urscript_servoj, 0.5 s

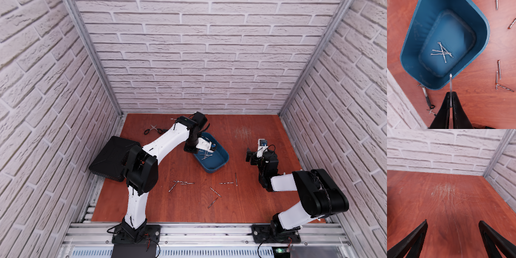R joints 6 90 20 50 10 -2, 386 -297 91, 93 -9 -36, -6 -99 10, 89. L joints -35 115 104 -66 0 72, 363 51 138, 18 -14 -97, -94 27 -21, 2. Camera -115 71 882, 64 -1 -77, -1 -100 1
servoj([0.1014, 1.5771, 0.3477, 0.8684, 0.1759, -0.0265]) # right
rq_move(0) # right
servoj([-0.6059, 2.0133, 1.8194, -1.1461, 0.0044, 1.2556]) # left
rq_move(248) # left

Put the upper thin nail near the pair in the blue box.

servoj([-0.6803, 2.2135, 1.9400, -0.9420, -0.0114, 1.0994]) # left
rq_move(251) # left
